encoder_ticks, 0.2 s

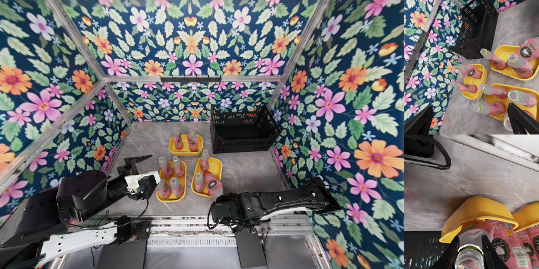R joints 91 48 36 -65 26 -105, 78 -160 113, 44 19 -88, -22 97 9, 27. L joints -72 49 78 -56 -24 38, 142 101 391, 63 -64 -44, -70 -21 -68, 86. Camera -56 -50 803, 63 -7 -78, -11 -99 0
3080,2597,2459,1308,2349,855,27,1232,2608,2931,1406,1774,2475,86

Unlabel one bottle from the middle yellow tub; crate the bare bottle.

3079,2598,2463,1319,2337,851,0,1232,2608,2931,1406,1774,2475,86
